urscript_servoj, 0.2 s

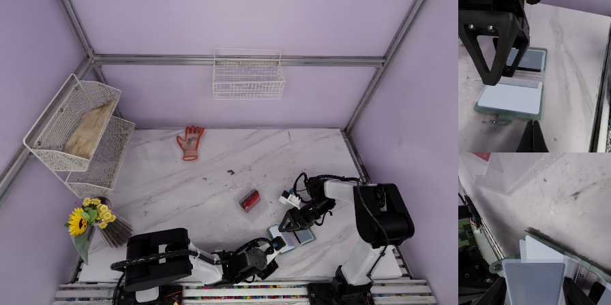R joints 6 104 52 -56 -47 -24, 210 -154 36, -29 71 -65, 24 -60 -76, 55. L joints -79 102 34 36 -17 -8, 123 -103 52, 43 -75 -50, -87 -49 -2, 0. Camera -114 67 889, 63 -2 -78, -1 -100 1
servoj([0.1017, 1.8180, 0.9130, -0.9699, -0.8191, -0.4116]) # right
rq_move(108) # right
servoj([-1.3778, 1.7781, 0.5991, 0.6223, -0.2890, -0.1420]) # left
rq_move(255) # left

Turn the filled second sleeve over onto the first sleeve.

servoj([0.1034, 1.8203, 0.8950, -0.9812, -0.8573, -0.4159]) # right
rq_move(118) # right
servoj([-1.3739, 1.7965, 0.6116, 0.6594, -0.2865, -0.1370]) # left
